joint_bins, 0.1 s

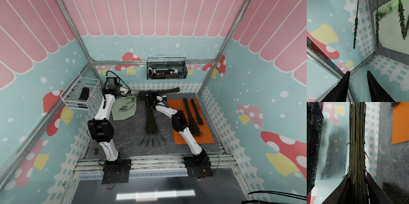R joints 39 148 131 -9 68 103, 581 -45 183, 83 -52 -17, -25 -8 -96, 37. L joints -1 107 107 -33 -8 108, 544 325 297, 83 13 -55, -56 31 -77, 39. Camera -126 55 884, 65 -4 -76, -5 -100 2

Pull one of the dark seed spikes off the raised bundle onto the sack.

128 128 128 126 127 129 0 128 130 130 128 128 128 108
